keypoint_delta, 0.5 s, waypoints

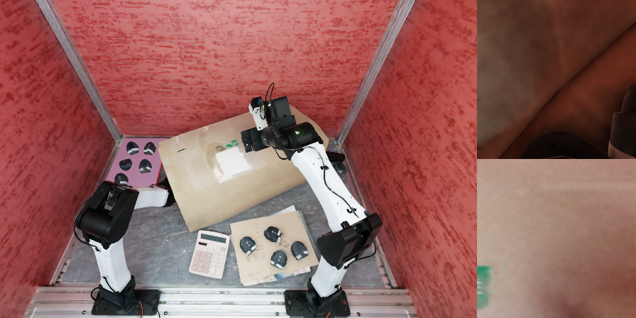R 62 541 547, -32 66 68, 91 0 42, 81. L -190 845 577, 22 67 71, 95 3 -32, 56. Camera 878, 1 77 64, 100 -1 0

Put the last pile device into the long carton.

R500500500496500498504500502 L505501499519497493498500505
